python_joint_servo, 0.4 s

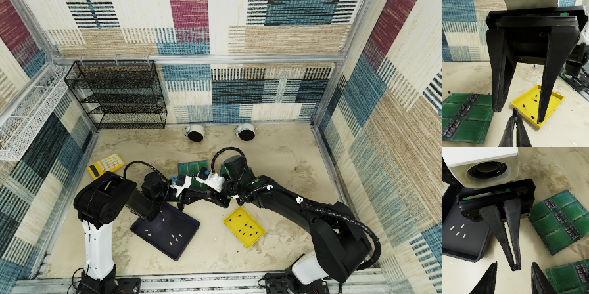R joints 36 84 53 -16 -25 -25, 274 -23 135, 24 70 -67, 94 -34 -2, 37. L joints -26 119 39 79 69 1, 279 -5 112, -8 -100 0, -100 8 2, 3. Camera -127 -61 884, 63 -1 -77, -3 -100 -1
right.servo_j([0.635, 1.470, 0.920, -0.279, -0.438, -0.429])
right.gripper.move(0.037)
left.servo_j([-0.462, 2.078, 0.684, 1.377, 1.197, 0.009])
left.gripper.move(0.003)

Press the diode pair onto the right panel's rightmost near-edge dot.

right.servo_j([0.635, 1.468, 0.917, -0.258, -0.442, -0.426])
right.gripper.move(0.036)
left.servo_j([-0.462, 2.078, 0.684, 1.380, 1.197, 0.009])
left.gripper.move(0.000)
